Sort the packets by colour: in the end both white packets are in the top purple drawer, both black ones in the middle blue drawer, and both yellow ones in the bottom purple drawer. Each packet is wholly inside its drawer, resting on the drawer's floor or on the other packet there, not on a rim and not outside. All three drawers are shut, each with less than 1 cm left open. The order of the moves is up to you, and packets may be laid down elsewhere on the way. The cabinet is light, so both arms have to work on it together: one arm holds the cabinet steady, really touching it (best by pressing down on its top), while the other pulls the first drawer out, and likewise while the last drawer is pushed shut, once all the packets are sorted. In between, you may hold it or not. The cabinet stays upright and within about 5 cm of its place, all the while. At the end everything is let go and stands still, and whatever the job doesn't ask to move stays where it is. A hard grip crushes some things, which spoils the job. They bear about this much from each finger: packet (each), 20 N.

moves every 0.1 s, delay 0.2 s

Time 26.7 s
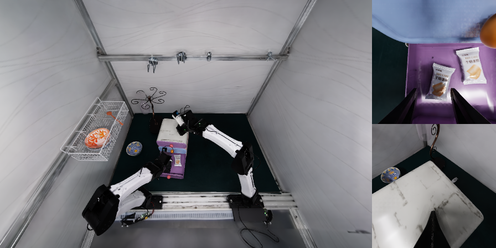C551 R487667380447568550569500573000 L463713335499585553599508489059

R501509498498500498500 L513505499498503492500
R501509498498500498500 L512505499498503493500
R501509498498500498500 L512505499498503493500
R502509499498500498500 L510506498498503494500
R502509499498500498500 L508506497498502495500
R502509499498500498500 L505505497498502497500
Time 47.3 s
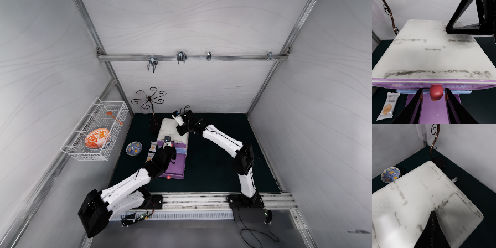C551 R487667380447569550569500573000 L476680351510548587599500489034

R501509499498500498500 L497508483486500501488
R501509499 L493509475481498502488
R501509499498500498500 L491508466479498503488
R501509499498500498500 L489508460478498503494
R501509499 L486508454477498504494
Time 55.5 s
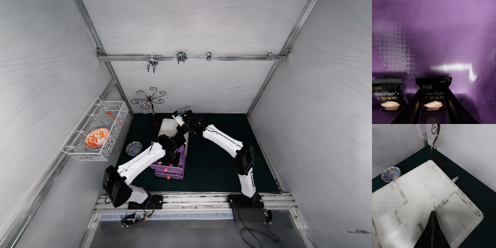C551 R487667380447569550569500573000 L480685324500600506599501490038

R500509500 L500500500500500500495
R500509500 L500500500500500500495
R500509500 L498494500500502499507
R500509500 L497487499501504498500
R500509500 L489473508504505494500
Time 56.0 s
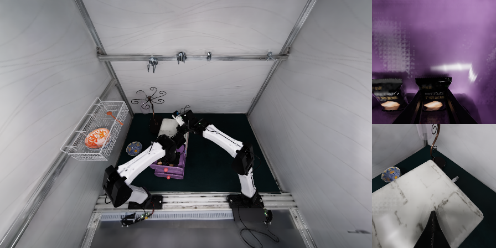C551 R487667380447569550569500573000 L480685324500600506599501489037

R501509501 L483460517507505489500
R501509501 L468449529510504489500
R500509501 L459447534510506491500
R500509500 L448451533508507499500
R500509500 L441458529505508506500
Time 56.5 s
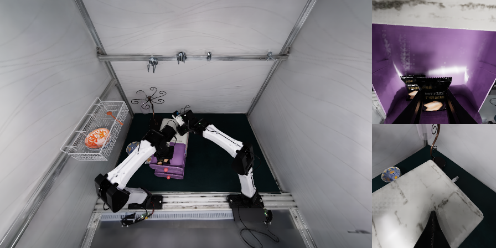C551 R487667380447569550569500573000 L469670333509598516599493491037

R500509500 L440472516503507512500
R500509500 L439484506502506515500
R500509500 L443505487502504516500
R501509501 L445516477505503516500
R501509501 L458537471506504512500
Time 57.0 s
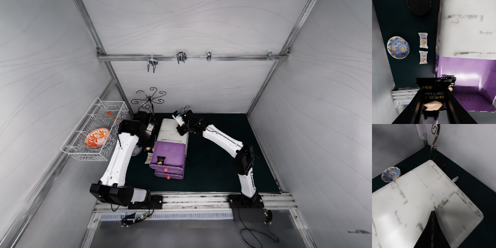C551 R487667380447569550569500573000 L443659340497597523600505493037

R500509500 L468550478507505508500
R500509500 L481565493507507502500
R500509500 L488572505506509498500
R501509501 L493575515504508494500
R500509501 L496575519502508492500
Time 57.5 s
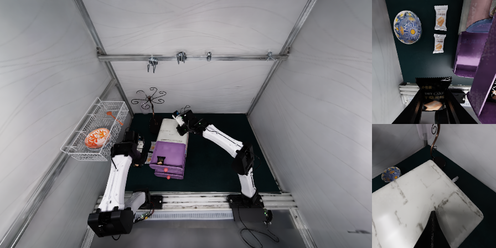C551 R487667380447569550569500573000 L430684323488597520599513492037

R500509500 L497568521498505492500
R500509500 L498563521495503493500
R500509500 L498549521498502495500
R501509501 L499539518501501496500
R501509501 L501526511502501497500
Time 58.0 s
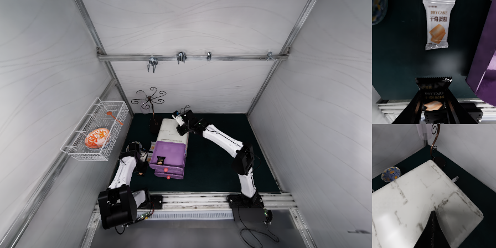C551 R487667380447569550569500573000 L428714322497600505599503488037

R500509501 L503519506501501497500
R500509500 L503511504501501497500
R500509500 L503507504501501497500
R500509500 L503504505501501497530
R500509500 L503503504501501497530
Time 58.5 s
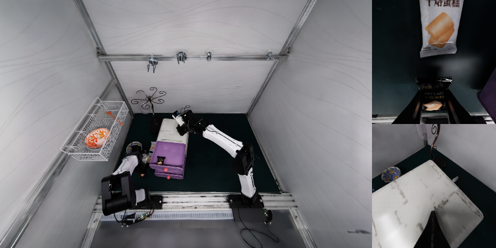C551 R487667380447569550569500573000 L428721323498600504599503488037

R500509500 L503503502500501497517
R501509501 L503503501
R501509501 L500496497500499501500
R500509500 L496488493501497505500
R500509500 L489478503493495512500
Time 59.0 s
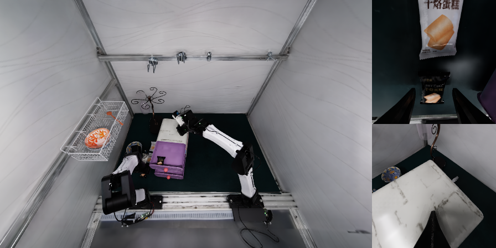C551 R487667380447569550569500573000 L428721323499600504599502488066

R500509500 L483471514485494518500
R500509501 L488475543488495512500
R500509500 L493481562496496505500
R501509501 L506487558515500495500
R500509500 L517489551531504489500
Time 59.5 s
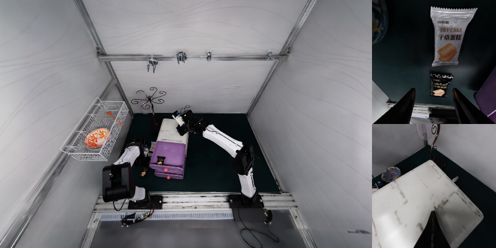C551 R487667380447569550569500573000 L425713336487599498599512488066

R500509500 L525496536533505485500
R500509500 L526501534531504484500
R501509501 L516506526518502490500
R501509501 L507511515505500495500
R500509500 L502505510
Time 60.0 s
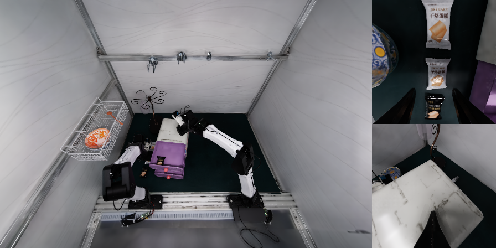C551 R487667380447569550569500573000 L432715346501597524599502488066

R500509500 L501504507
R500509500 L501498508
R500509501 L501496509503500499500
R500509500 L501496509503500499500
R500509500 L501496509503500499500
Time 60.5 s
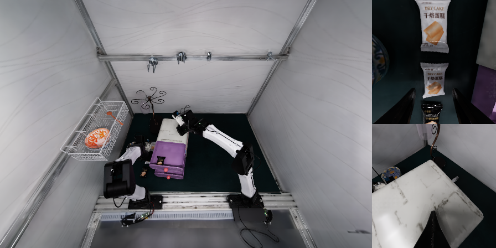C551 R487667380447569550569500573000 L432718347503597523599500487066

R500509500 L501496508503499500500
R501509501 L500497506
R501509501 L500498504
R500509501 L500499502
R500509500
R500509500
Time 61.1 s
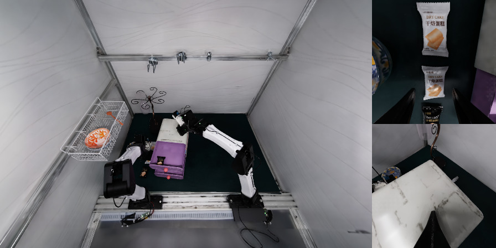C551 R487667380447569550569500573000 L432717349503597526599500488066

R500509500
R500509500
R500509500 L500502500501501500500
R501509501 L499504501503501501500
R501509501 L499512500503501501500
R501509500 L500521497
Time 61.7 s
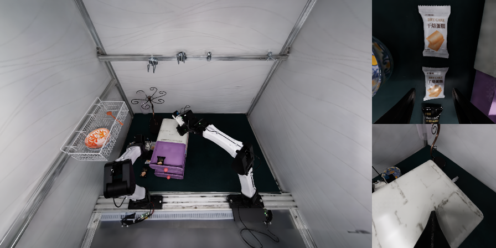C551 R487667380447569550569500573000 L432717350502596527599501489066

R500509500 L501523492498501500495
R500509500 L501521489496501499495
R500509500 L501513491497501500495
R500509500 L501508493499501500495
R500509500 L502505494499501500495
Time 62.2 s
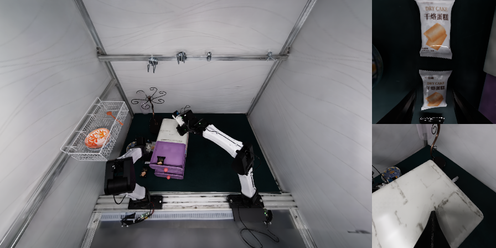C551 R487667380447569550569500573000 L432723348502596526599500489061

R501509501 L501505494499501500495
R501509501 L501504494498501500495
R501509501 L500504494498501500495
R500509500 L501504494498501500495
R500509500 L501503495499501500495
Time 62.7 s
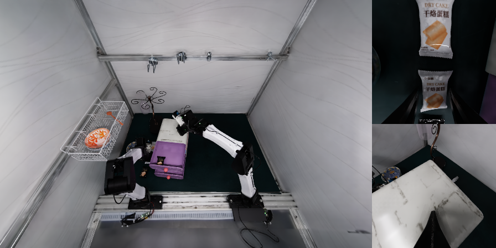C551 R487667380447569550569500573000 L432723348502596527599501489052

R500509500 L501502496499501500495
R500509500 L500500499500501500495
R500509500 L500499501500501500495
R500509500 L500499501500501500495
R501509501 L500499501500500500495
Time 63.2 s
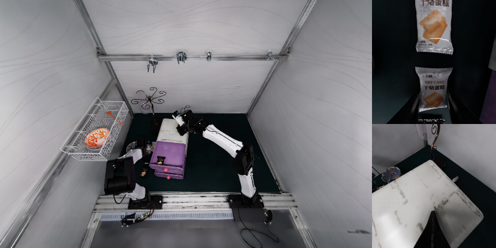C551 R487667380447569550569500573000 L432724347503597525599500488043

R501509501 L500499501500500500495
R500509500 L500499501500500500495
R500509500 L500499501500500500495
R500509500 L500499501500500500495
R501509501 L500499501500500500495
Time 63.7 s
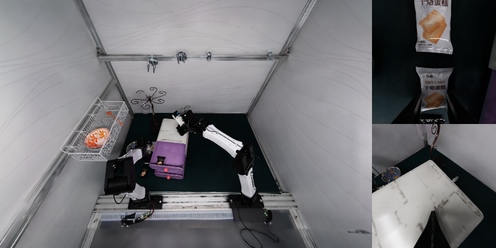C551 R487667380447569550569500573000 L432724347503597525599500488038

R500509500 L500493496499500500507
R500509500 L501488491498500499500
R500509500 L500468491500500500500
R501509501 L499450493504500502500
R501509501 L497429497506499503500
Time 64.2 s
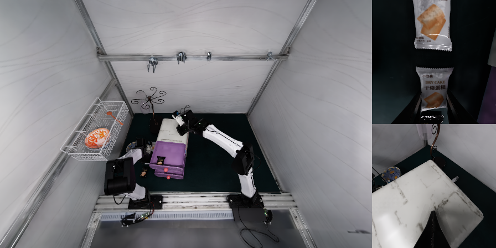C551 R487667380447569550569500573000 L433722344503597523599500488038

R500509500 L496420496504498504500
R500509500 L498418492500497504500
R500509500 L501420487496496504500
R501509501 L512426478494495501500
R500509500 L521429472494495499500
